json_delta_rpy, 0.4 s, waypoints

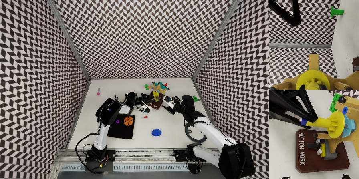R 318 -163 168, 66 57 -49, 75 -56 35, 56. L 380 -75 147, 24 -97 -1, -2 0 -100, 17. Camera -120 56 881, 63 1 -78, 0 -100 -2

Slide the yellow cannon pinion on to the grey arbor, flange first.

{"right": {"position": {"x": 0.7, "y": -0.2, "z": 0.7}, "grip": 0.61}, "left": {"position": {"x": 10.0, "y": -6.0, "z": 0.0}, "rotation": {"roll": 0.4, "pitch": -0.1, "yaw": -0.4}, "grip": 0.00}}
